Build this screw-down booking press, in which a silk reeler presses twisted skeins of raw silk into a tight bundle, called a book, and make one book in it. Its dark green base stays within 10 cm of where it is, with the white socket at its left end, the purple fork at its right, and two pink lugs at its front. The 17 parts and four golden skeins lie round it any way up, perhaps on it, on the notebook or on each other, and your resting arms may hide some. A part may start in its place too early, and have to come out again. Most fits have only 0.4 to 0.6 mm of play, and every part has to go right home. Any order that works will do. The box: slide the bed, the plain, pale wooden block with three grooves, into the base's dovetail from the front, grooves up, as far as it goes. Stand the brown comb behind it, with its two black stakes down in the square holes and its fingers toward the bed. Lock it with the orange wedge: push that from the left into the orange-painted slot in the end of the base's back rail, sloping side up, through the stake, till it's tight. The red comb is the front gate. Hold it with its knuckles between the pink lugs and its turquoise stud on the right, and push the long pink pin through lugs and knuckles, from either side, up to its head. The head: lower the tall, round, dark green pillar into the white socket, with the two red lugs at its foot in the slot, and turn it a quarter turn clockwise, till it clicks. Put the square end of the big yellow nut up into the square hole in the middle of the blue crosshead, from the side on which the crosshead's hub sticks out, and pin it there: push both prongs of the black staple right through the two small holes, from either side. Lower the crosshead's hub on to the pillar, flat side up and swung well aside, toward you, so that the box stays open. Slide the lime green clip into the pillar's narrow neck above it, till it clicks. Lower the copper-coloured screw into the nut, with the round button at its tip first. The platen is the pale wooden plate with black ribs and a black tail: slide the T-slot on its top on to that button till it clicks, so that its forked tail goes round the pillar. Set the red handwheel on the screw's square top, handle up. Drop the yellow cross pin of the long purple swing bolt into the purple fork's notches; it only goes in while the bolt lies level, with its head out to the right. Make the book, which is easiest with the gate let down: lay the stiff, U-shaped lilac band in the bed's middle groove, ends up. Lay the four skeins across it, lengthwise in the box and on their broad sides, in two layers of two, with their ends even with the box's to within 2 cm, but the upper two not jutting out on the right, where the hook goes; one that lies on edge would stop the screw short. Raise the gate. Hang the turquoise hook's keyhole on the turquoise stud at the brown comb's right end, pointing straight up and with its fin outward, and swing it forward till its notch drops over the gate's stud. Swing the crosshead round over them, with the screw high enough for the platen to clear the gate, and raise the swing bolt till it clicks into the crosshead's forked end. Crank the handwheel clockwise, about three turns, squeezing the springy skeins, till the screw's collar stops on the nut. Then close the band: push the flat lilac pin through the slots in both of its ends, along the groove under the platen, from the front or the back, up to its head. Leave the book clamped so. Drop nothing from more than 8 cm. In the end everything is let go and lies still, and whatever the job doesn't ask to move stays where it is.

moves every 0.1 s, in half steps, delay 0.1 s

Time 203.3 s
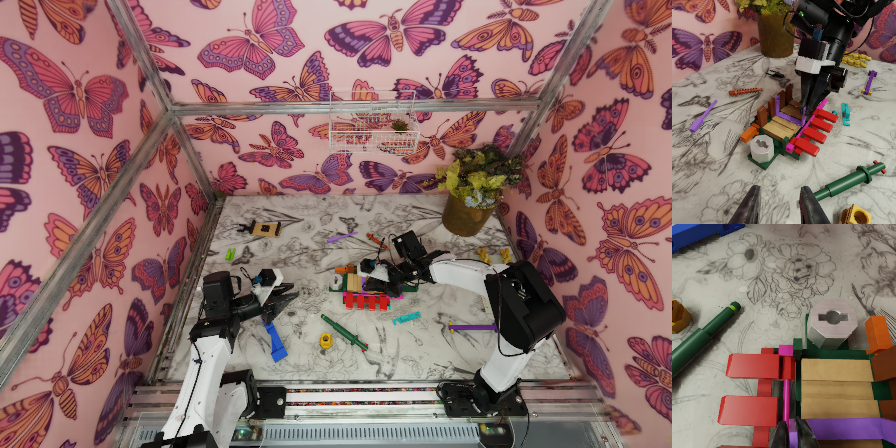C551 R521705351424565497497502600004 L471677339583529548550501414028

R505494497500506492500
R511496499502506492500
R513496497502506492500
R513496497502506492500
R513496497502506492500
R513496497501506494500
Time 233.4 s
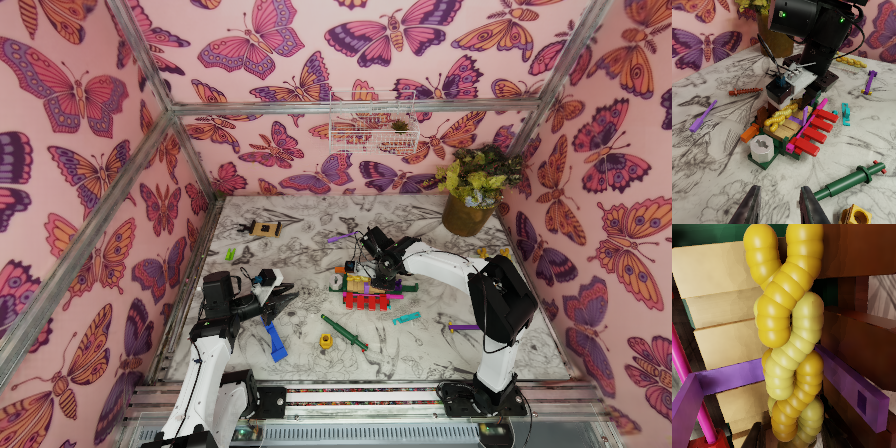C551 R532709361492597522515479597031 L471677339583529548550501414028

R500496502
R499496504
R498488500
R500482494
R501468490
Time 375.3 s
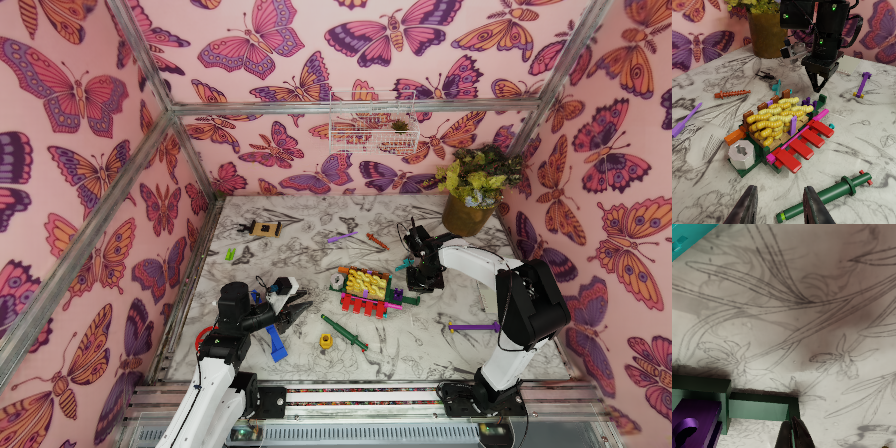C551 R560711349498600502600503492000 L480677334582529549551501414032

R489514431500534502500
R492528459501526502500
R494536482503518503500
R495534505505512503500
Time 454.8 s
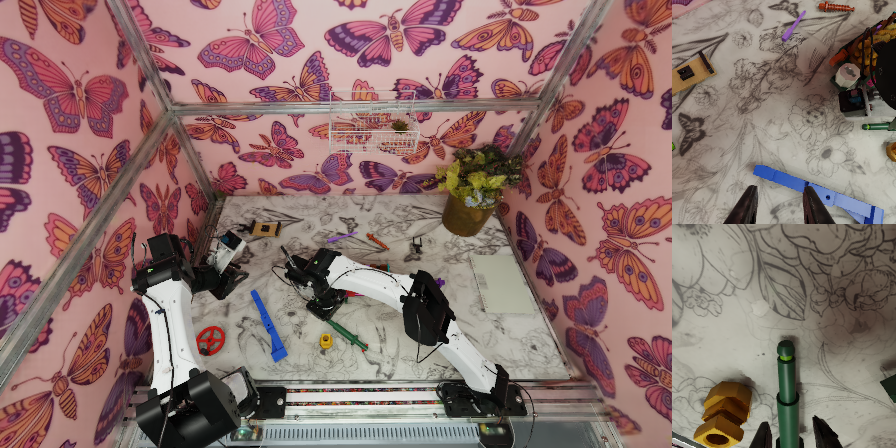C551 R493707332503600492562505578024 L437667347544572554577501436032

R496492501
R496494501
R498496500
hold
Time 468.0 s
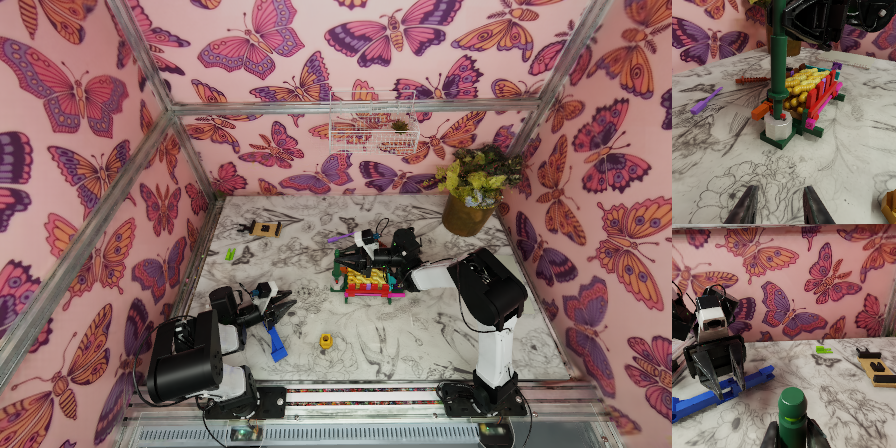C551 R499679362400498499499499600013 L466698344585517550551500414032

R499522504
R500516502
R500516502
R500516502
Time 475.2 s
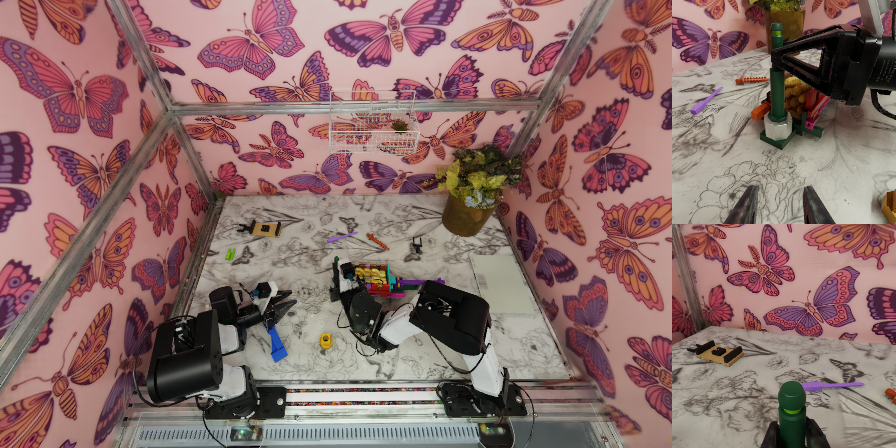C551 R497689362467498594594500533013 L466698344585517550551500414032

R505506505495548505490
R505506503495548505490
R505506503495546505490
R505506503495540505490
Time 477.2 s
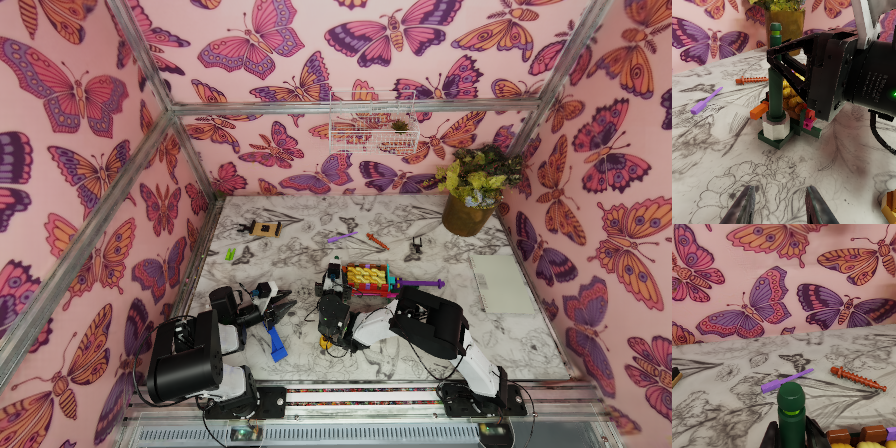C551 R497690363509500600600503491019 L466698344585517550551500414038

R494494500499494496500
R491488502500494494500
R491490502500494492500
R490490481500494492500 L498500501493496502500
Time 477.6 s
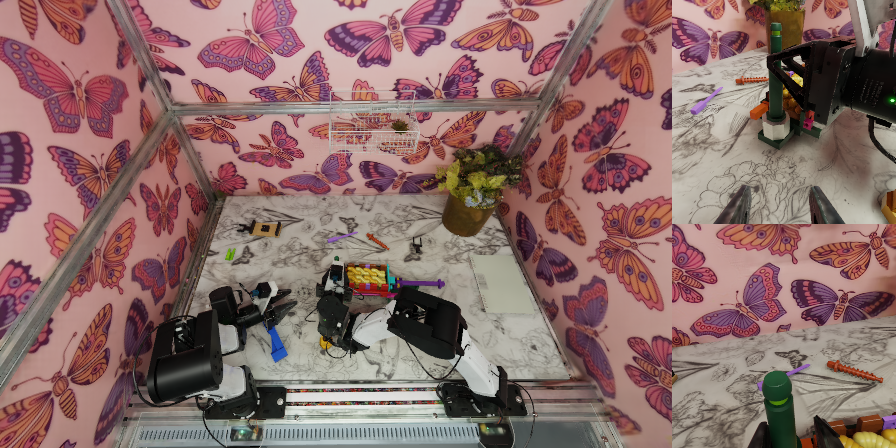C551 R498691363511500599599505489025 L466698344585517550551500414040

R490488460500496492500 L493500502487492503500
R491488432500496494500 L486500505476484506500
R493484414 L480504507467478506500
R502476436501498502500 L484510506470482505500
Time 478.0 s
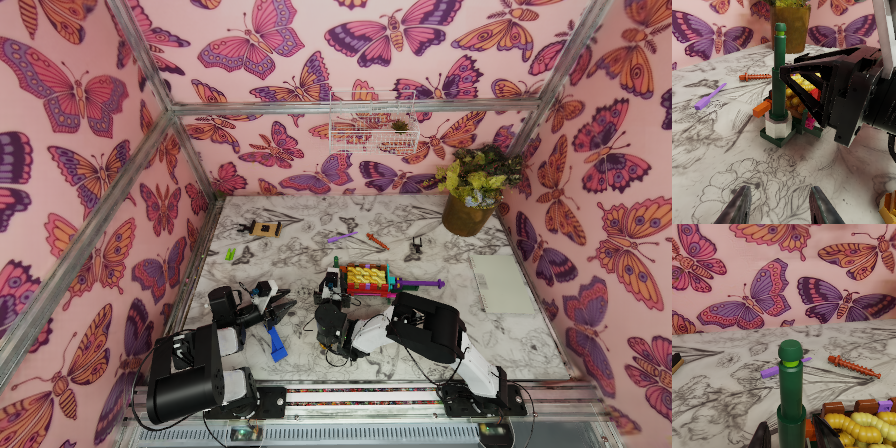C551 R495693356507501600600498493025 L465697344582521553554498416040

R536464458500488506500 L483516502464478505500
R566456476498478508500 L479520503457476506500
R564456485498478510500 L481510503466478506500
R556456492497470512500 L480508505464476505500
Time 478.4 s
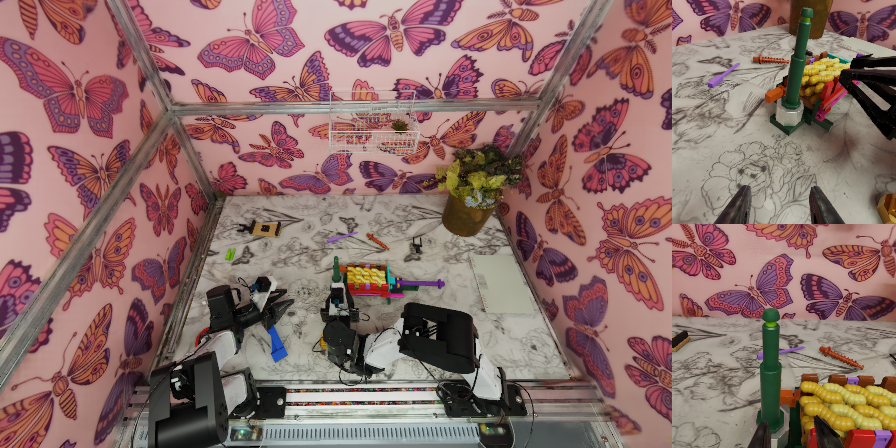C551 R502692347500503600600492500025 L463697345576531558563490423040

R555468494496462509500 L479514501458474504500
R551480494495464505500 L481512501464478503500
R551474494494462507500 L481508503464476505500
R548470492494456509500 L481508501460474504500
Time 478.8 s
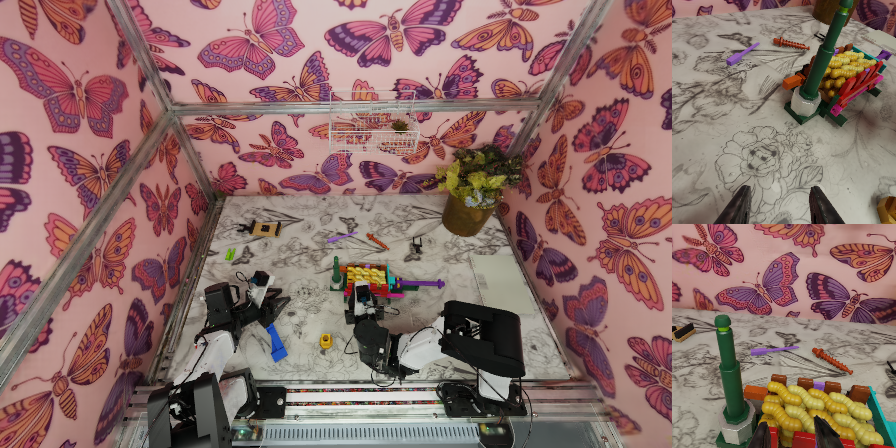C551 R514689345486507599599492515025 L460698346568541561571482432040

R544478491495460505500 L483504502466478504500
R548476490493458504500 L479502503466476506500
R545478487493454502500 L477506500461474507500
R541486484494458500500 L482504499467478506500
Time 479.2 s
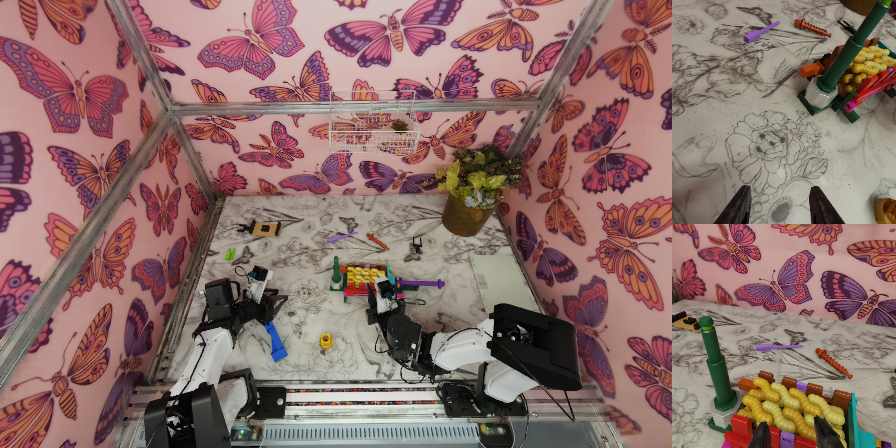C551 R524686344469511594595494532025 L457699346560553560579474444040

R544484482494456499500 L479502501466474506500
R541490477491450494500 L477504500461472507500
R550494474490446491500 L473500501456468509500
R548496473490446491500 L471500501454466511500
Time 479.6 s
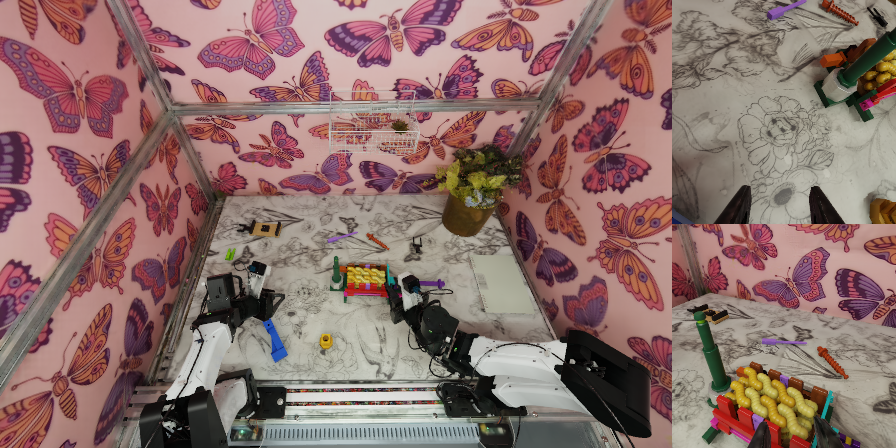C551 R537682344454513588589497546025 L454699347551564557585470457040

R533512467489444487500 L470506496452464510500
R524528461486442484500 L469512492450462510500
R521528458485444486500 L467512492450462510500
R520518455486444488500 L467508493452462510500
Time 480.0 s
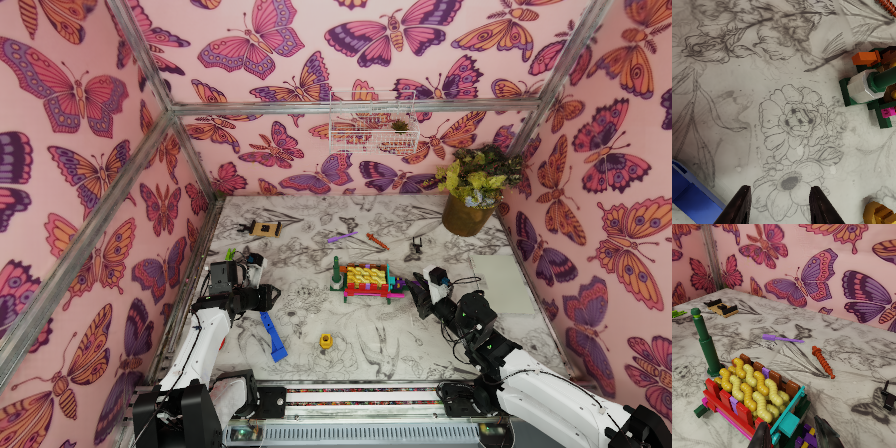C551 R549680344442517580581496559025 L450698348539577550592468477040

R520504455492442492500 L467506493451462512500
R521486458495442495500 L467504492451462512500
R523468460500440498500 L468504488451462512500
R521464458504440499500 L469504486451462512500
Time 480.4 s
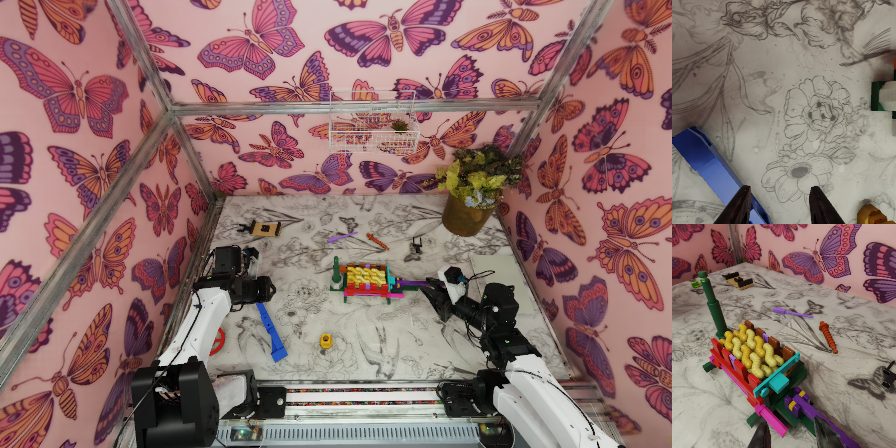C551 R559683342432527568571499571025 L446699349528588538595470499040

R517470457504442501500 L469506484451462512500
R511474455506448501500 L469504484451464512500
R496476460509458504500 L469504484451464512500
R486478465511470505500 L470502482449464512500
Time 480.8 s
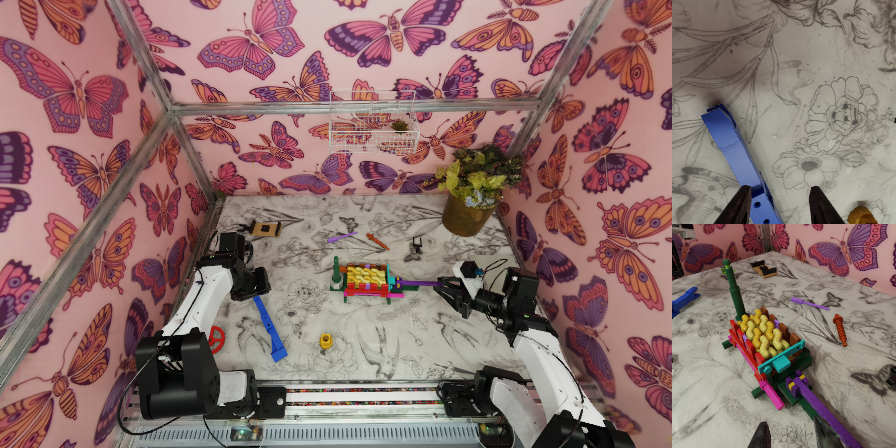C551 R567682341422532553557503582025 L442699349519596523595477521040

R483478471513478505500 L470500480449464514500
R487474484514486503500 L471502476449464514500
R492474492512490503500 L474514473451466514500
R493472496512492503500 L477524469453470513500
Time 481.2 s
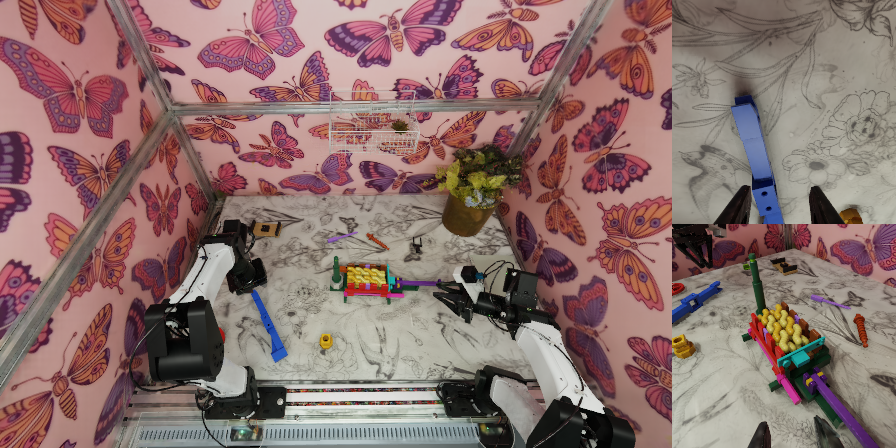C551 R565682337417531546549503587025 L438699350512599506591487540040

R496476499510494502500 L481524468462476511500
R498484500507498504500 L487522472473484508500
R498492500 L491516477482490506500
L495516480486494505500
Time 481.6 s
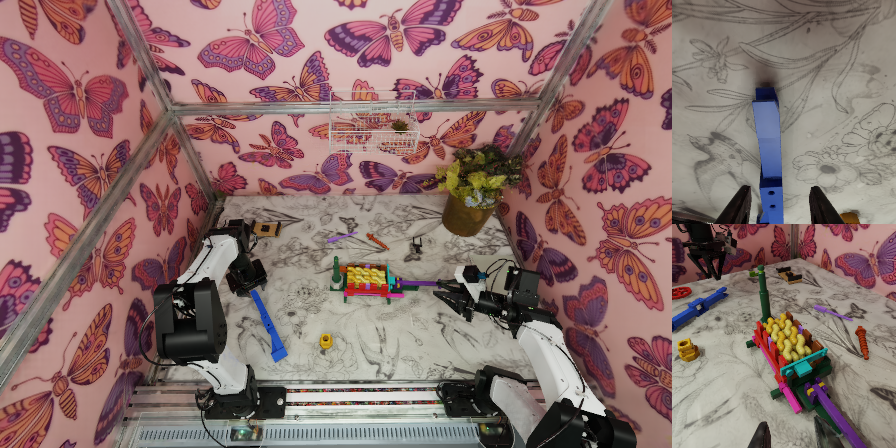C551 R565679337415528545546499589025 L436703349509599493587496550040

L495522480486496505500
R502508500 L495526480488496505500
R502508500 L495528480488496505500
R500510500 L496524483489498503500
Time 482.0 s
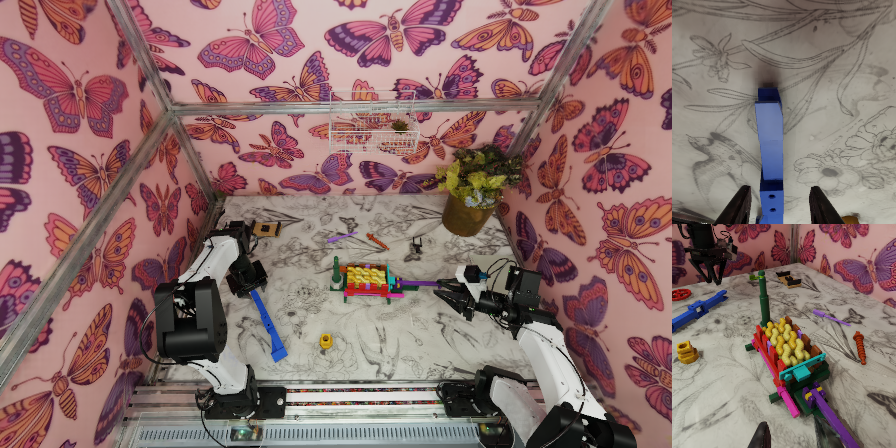C551 R565678337415527545546498589025 L436705348509599492586497551040

R500510498 L496518484491498504500
R500508498 L496514484491498504500
R502504500 L496512483489498503500
L496508483489498503500
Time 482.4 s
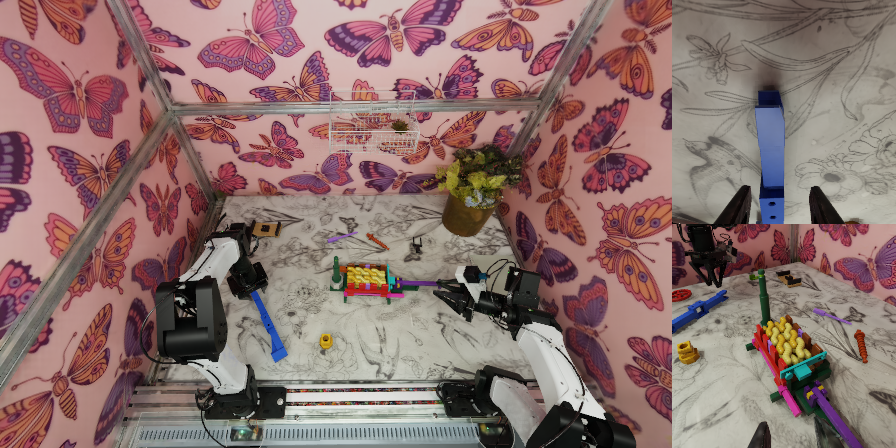C551 R565679337415527545547499588025 L436706348508599492586497551040

L496508483489498503500
L496508484491498504500
L498504485491500502500
L499502487493500502500
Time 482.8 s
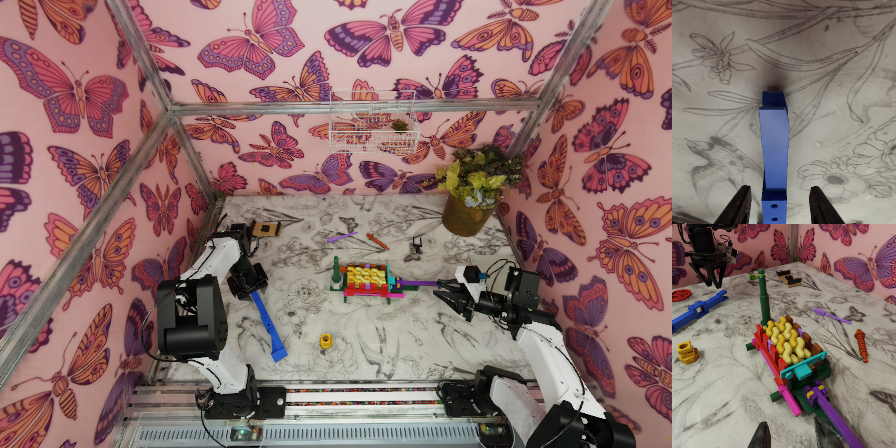C551 R565679337415527545547499588025 L436707347507599490585499552040

L501500490
L501500494
hold
hold
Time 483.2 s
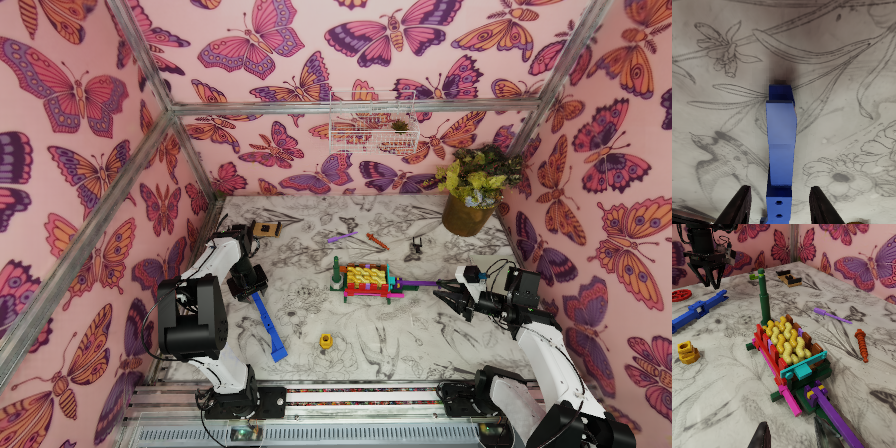C551 R565679337415527545547499588025 L435707346507599488585501552040

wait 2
L500512500
L500526498
L502536500
L502540507
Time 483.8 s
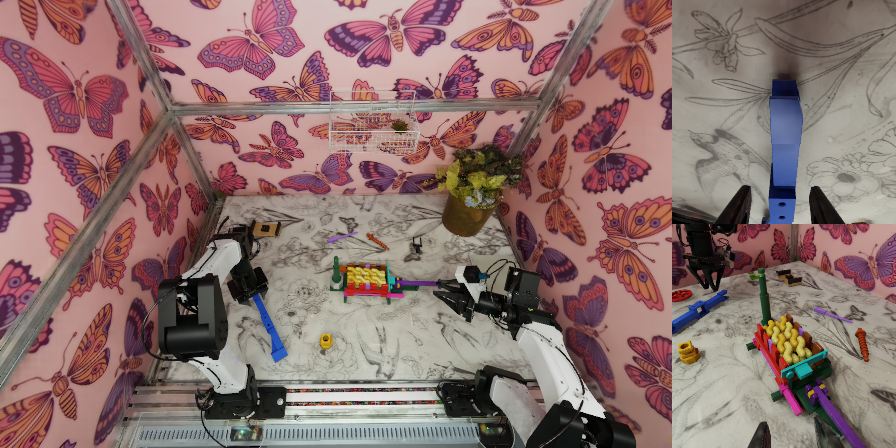C551 R565679337415527545547500588025 L436710344507599485585502552040

L500526515506500500500
L500522516508500500500
L499520518508500500500
L500524515508500500500
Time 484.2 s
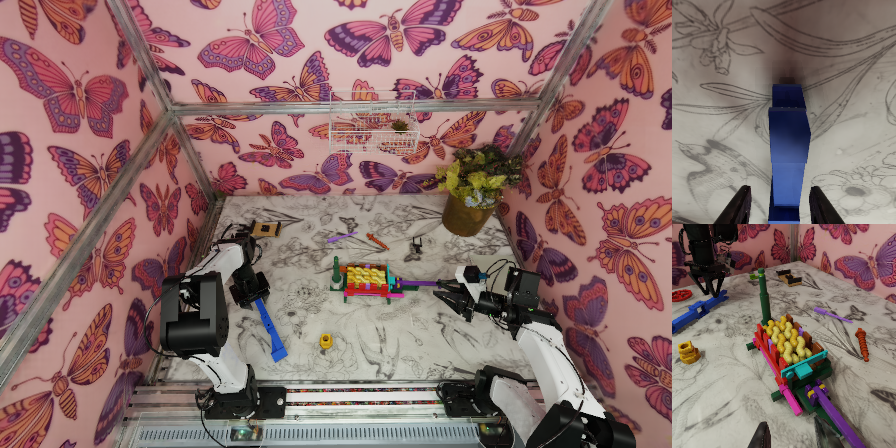C551 R565679337415527545547500588025 L436714343507599485585502552040

L500518515506500500500
L500516515506500500500
L500516515506500500500
L501520513506500500500
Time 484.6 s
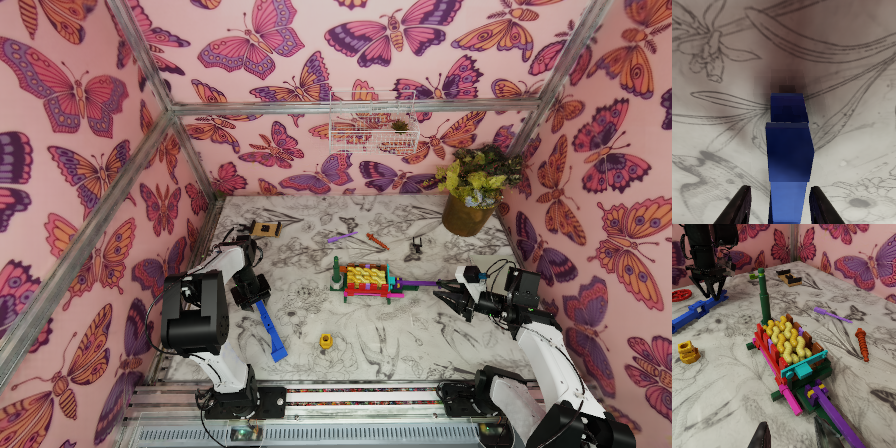C551 R565679337415527545547500588025 L436717343507599485585502552040

L501522511
L501516513506500500500
L500508515506500500500
L500504516506500500500
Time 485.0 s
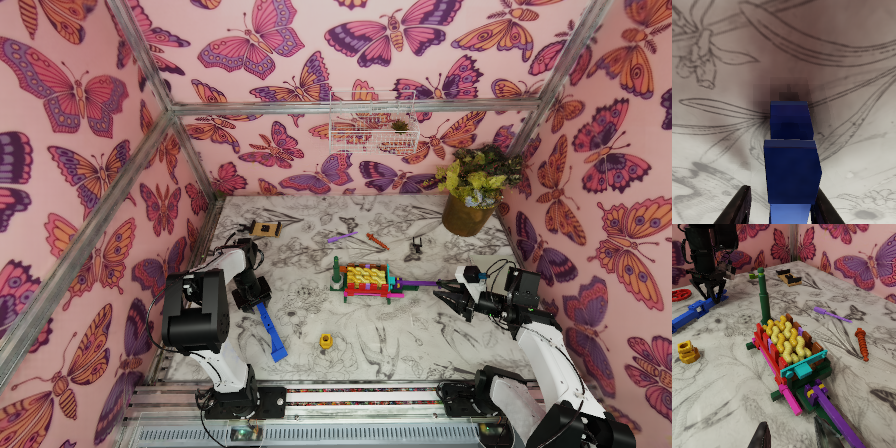C551 R565679337415527545547500588025 L436719342507599485585502552040

L500502515
L500502515
L501500513
L501500511
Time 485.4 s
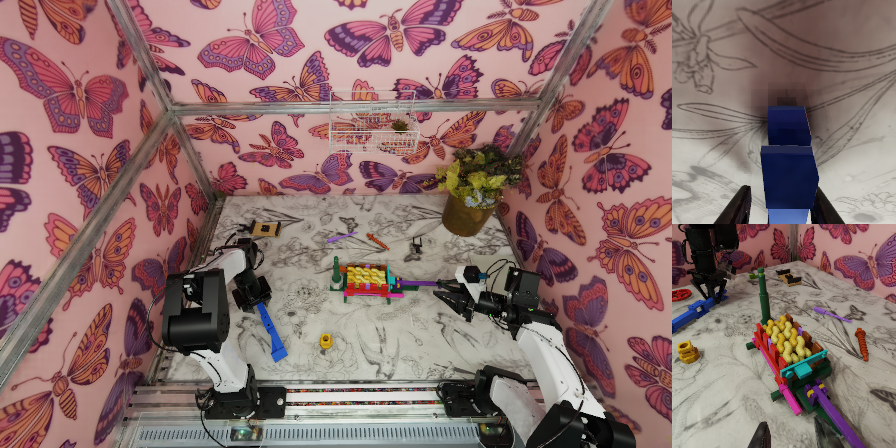C551 R565679337415527545547500588025 L436720343507599486585502552040

L502500509
L500500506
L501498504
hold
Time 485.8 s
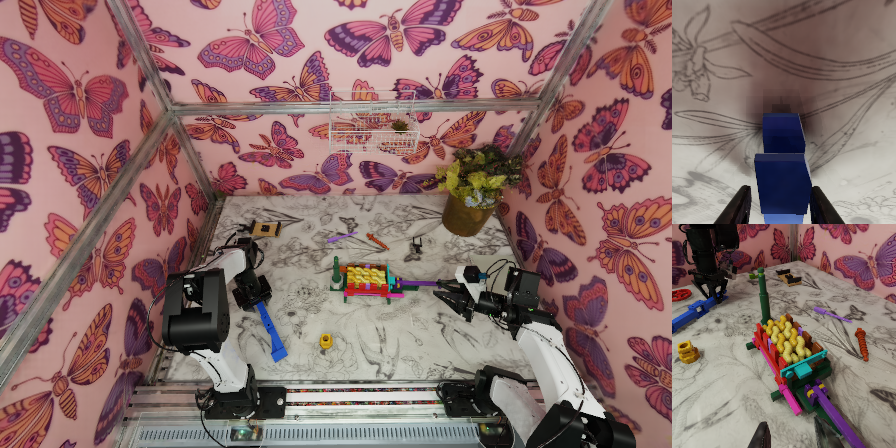C551 R565679337415527545547500588025 L436720344507599487586501552040

hold
R500500500500500498515 L501498502500500500460
R500500500500500498515 L501498502500500500460
R500500500500500500508 L501498502500500500481
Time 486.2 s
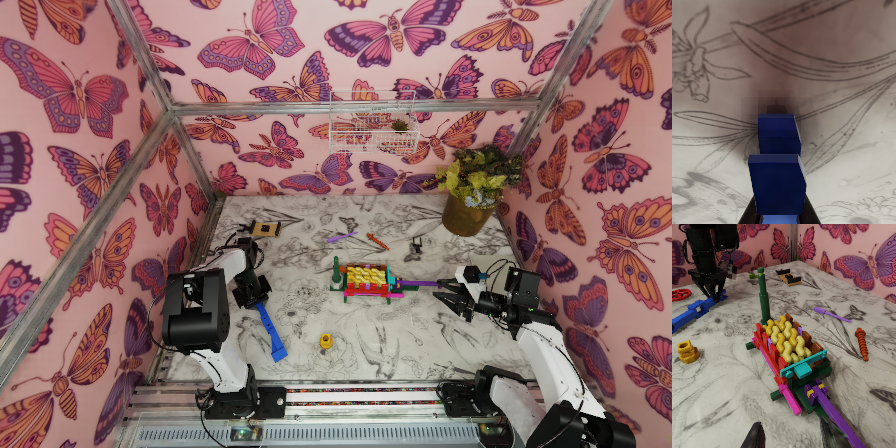C551 R565679337415527545547500588035 L436720344507599487585501552020

L500498502500500500481
L500498502500500500481
hold
R496492491507496498500 L500480500
R492488482512492493500 L500460498
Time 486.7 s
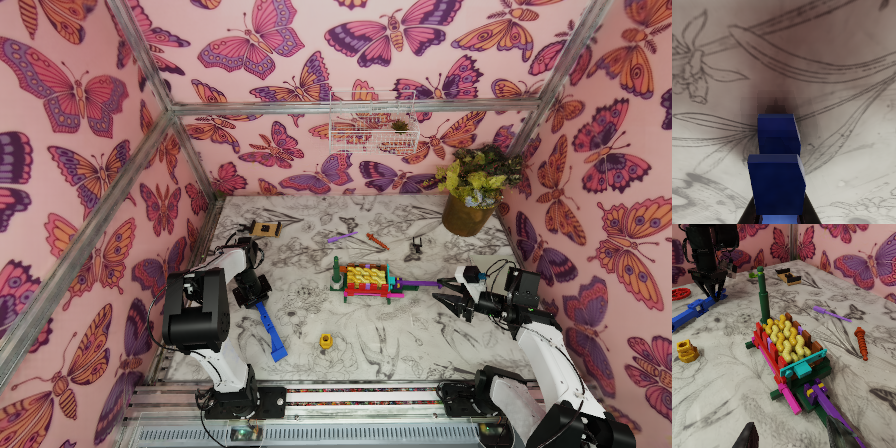C551 R565680337415528545547499588039 L436720345507599488586501552020

R488478468524488488500 L503432497500502500490
R484470459533484484500 L506410491500504500490
R486476465526486488500 L506424485
R485476461526484486500 L523426481501516496490
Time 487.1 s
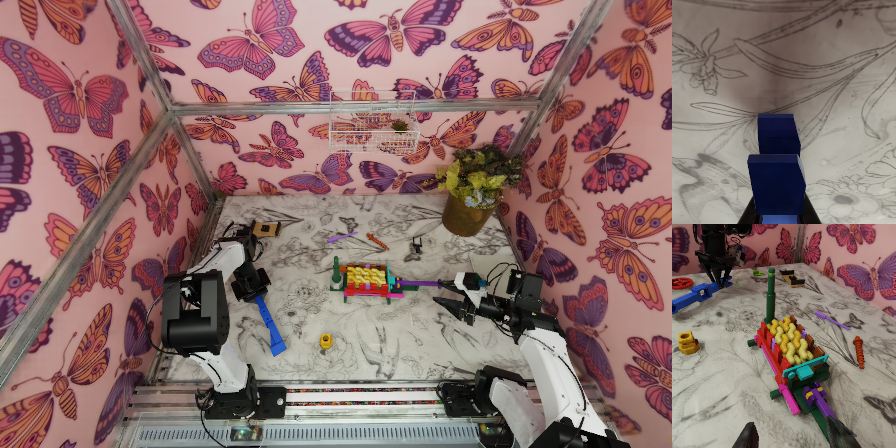C551 R564677333415528545543486589039 L437712347506599490586500551020

R483474454528482487500 L541434477501528494490
R483478461525484490500 L538446481501526494490
R481476454530482489500 L545442487508534492490
R478472449533480486500 L550442490509538490490
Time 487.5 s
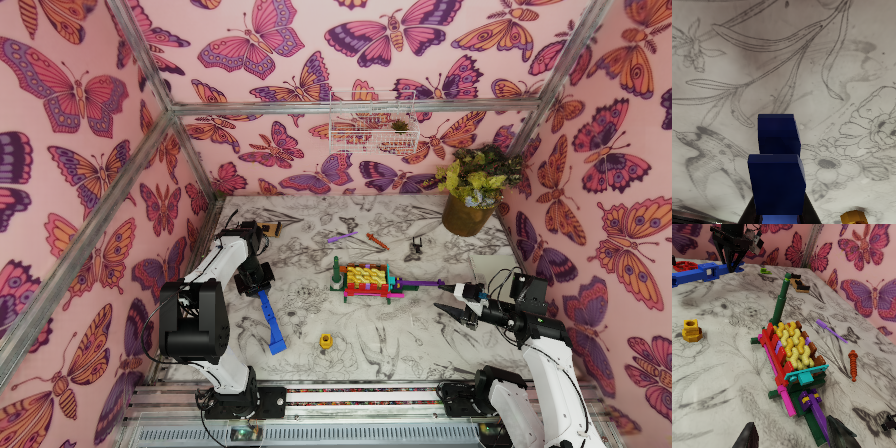C551 R563674329415530544535471589039 L442704347506599491591498542020

R476464442539476483500 L562436491511546488490
R473464437539474483500 L571430496514550487490
R469470436539472483500 L570430493514550487490
R464474437539472483500 L568432493514550487490
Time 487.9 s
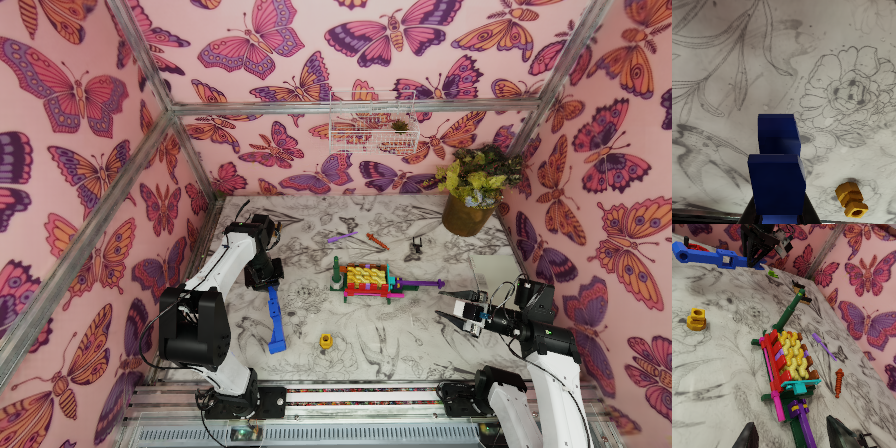C551 R561669322415530542523449583039 L451696348508600495597493522020

R462480441540474481500 L569438489514552487490
R462484449540476481500 L571440487514552487490
R460494461540480479500 L574446484514552487490
R461504476536486480500 L577450483516552486490
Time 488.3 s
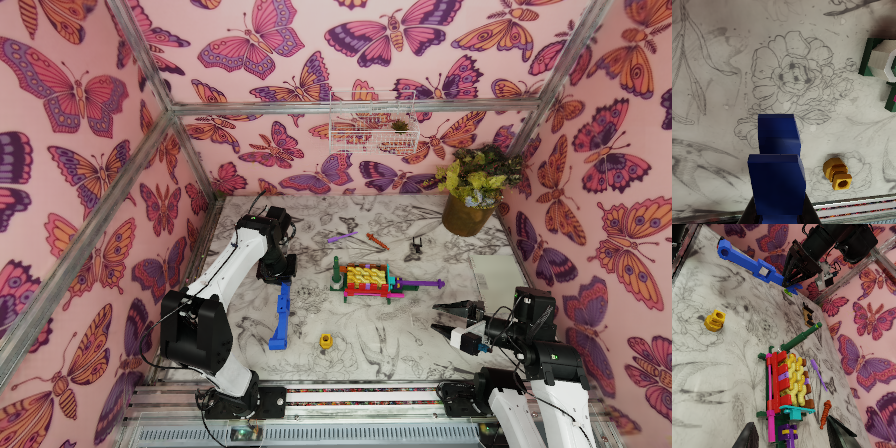C551 R554665313411530535504430571039 L463688349512599498599488496020

R461516492534492482500 L582460478516550486490
R463522509531500483500 L585466474516550486490
R459526524533504486500 L589472475517550484490
R453528531535508486500 L592476478519548482490
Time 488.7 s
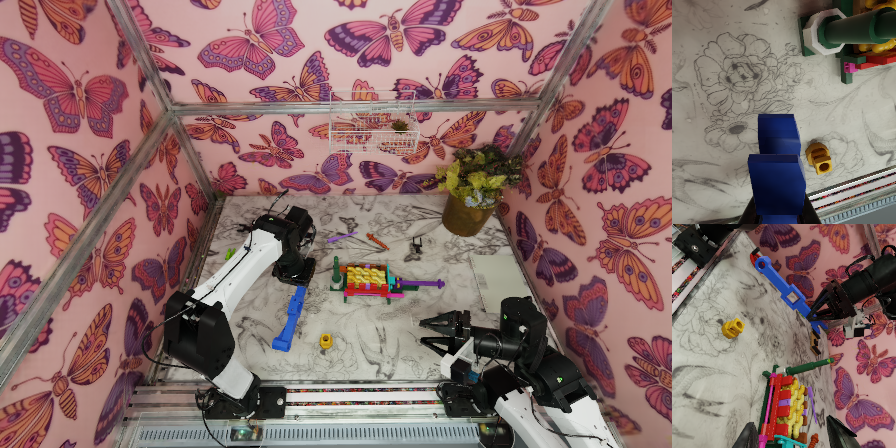C551 R546667306409534525485419556039 L476685345515599499594485471020

R466518537531512493500 L571480489519536484490
R459518541533512494500 L573482490519534484490
R450522543537510493500 L576486486519536484490
R451522531533504494500 L567488490516532486490
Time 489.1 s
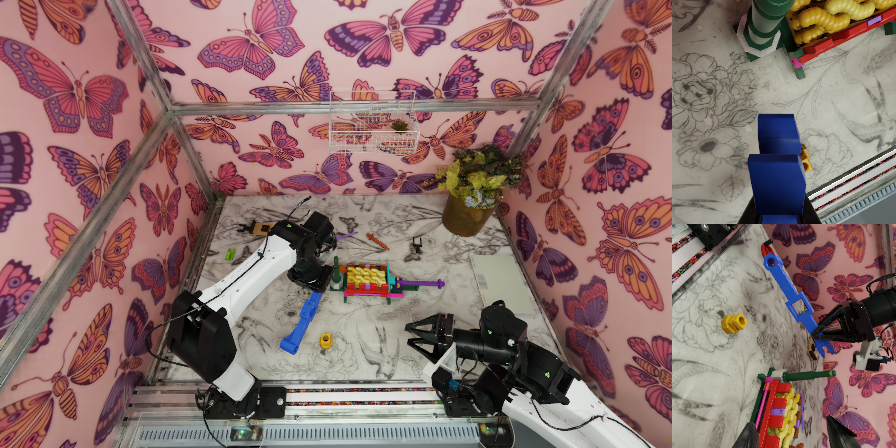C551 R539672307411537527477413544039 L488685342519598500586483452020

R446522527537502493500 L574490486517534484490
R443516529542500496500 L578494487515536483490
R447508521537498499500 L568496491514532485490
R440514518540496498500 L578500487514536487490
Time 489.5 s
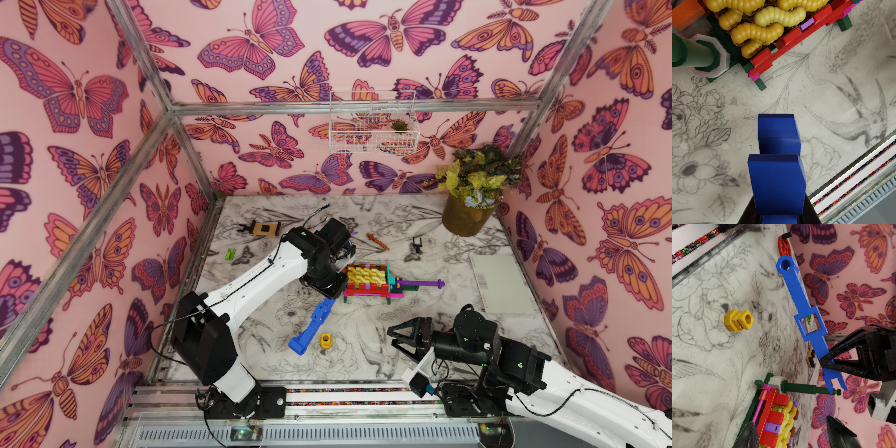C551 R531679308413542527466411531039 L498684338523597502576483437020

R435510519546494499500 L584500488514538485490
R445504515539494502500 L570496493512532486490
R440510516539492500500 L567492497512528485490
R436506515543490501500 L560488499512526485490
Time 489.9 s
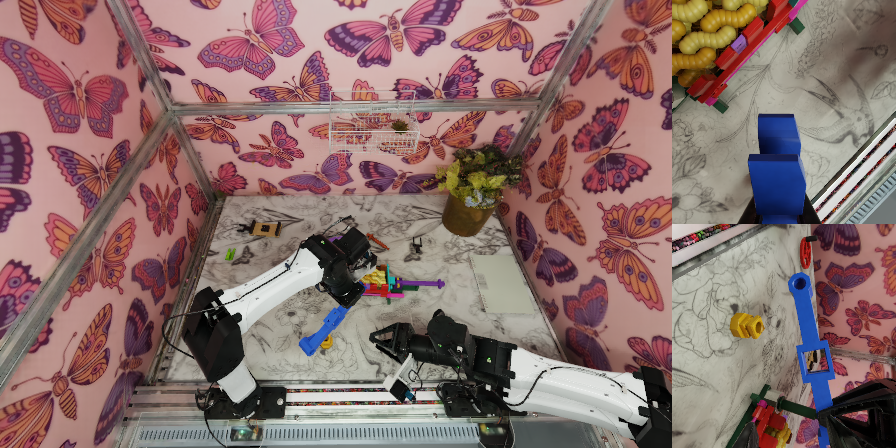C551 R522686309416546528456411516039 L508686334526597501564483425020

R442496508538490504500 L551486501512520486490
R446496511531494506500 L539488502509516488490
R448486516529496509500 L523486506507510489490
R447480515526496513500 L516486510507506489490
